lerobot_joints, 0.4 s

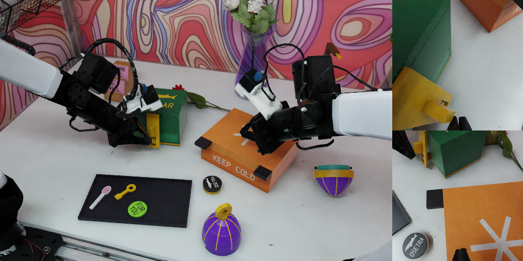R joints 23 77 42 -12 -29 -27, 292 -95 126, 38 69 -62, 88 -48 0, 0. L joints -17 85 37 -8 28 33, 294 137 50, 34 -59 -73, -84 -54 4, 0. Camera -243 -130 566, 74 20 -64, 26 -97 0
{"right_j1.pos": 23.1, "right_j2.pos": 77.0, "right_j3.pos": 42.3, "right_j4.pos": -11.6, "right_j5.pos": -29.3, "right_j6.pos": -27.2, "right_grip.pos": 0, "left_j1.pos": -16.9, "left_j2.pos": 84.8, "left_j3.pos": 36.6, "left_j4.pos": -8.1, "left_j5.pos": 28.1, "left_j6.pos": 33.0, "left_grip.pos": 0}

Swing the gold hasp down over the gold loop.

{"right_j1.pos": 23.1, "right_j2.pos": 77.0, "right_j3.pos": 42.3, "right_j4.pos": -11.6, "right_j5.pos": -29.3, "right_j6.pos": -27.2, "right_grip.pos": 0, "left_j1.pos": -16.9, "left_j2.pos": 85.5, "left_j3.pos": 38.0, "left_j4.pos": -7.0, "left_j5.pos": 27.9, "left_j6.pos": 34.0, "left_grip.pos": 0}
